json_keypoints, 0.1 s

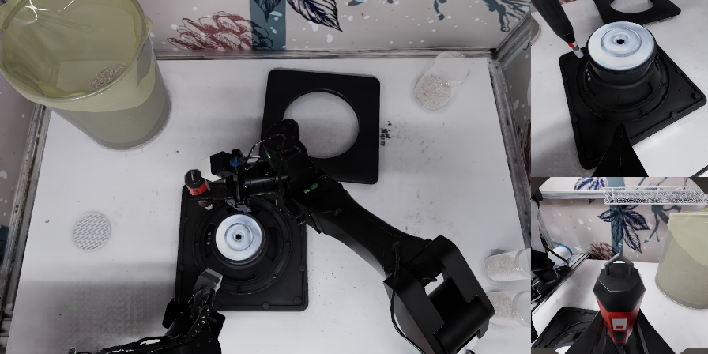R 343 133 183, -11 98 -17, 99 12 1, 32. L 162 115 76, 65 -30 -70, -43 -90 -1, 0. Camera 147 2 848, 31 1 -95, 0 -100 -1
{"right": {"points": [356.8, 15.3, 203.1, 317.3, 129.8, 183.1, 368.9, 135.8, 183.4]}, "left": {"points": [84.1, 151.3, 159.4, 157.9, 106.1, 75.7, 166.5, 124.2, 76.0]}}

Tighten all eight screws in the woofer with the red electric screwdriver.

{"right": {"points": [356.2, 15.2, 177.2, 332.0, 130.8, 153.7, 351.9, 133.0, 152.6]}, "left": {"points": [84.2, 151.4, 159.6, 158.2, 106.1, 76.0, 166.8, 124.2, 76.2]}}
